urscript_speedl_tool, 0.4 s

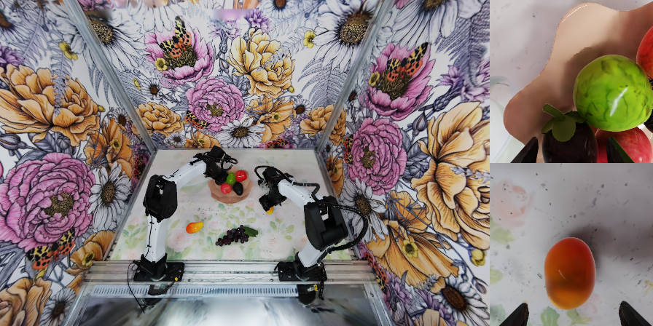R 133 823 421, -5 99 11, 85 -1 52, 77. L -135 811 580, 16 94 31, 82 4 -57, 61. Camera 889, 0 76 65, 100 0 0

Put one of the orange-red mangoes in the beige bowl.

speedl(in_tool([-0.011, 0.000, 0.073, 0.00, 0.00, 0.00]), a=5) # right
rq_move(46) # right
speedl(in_tool([-0.129, 0.033, -0.130, -0.08, -0.10, 0.26]), a=5) # left
rq_move(89) # left
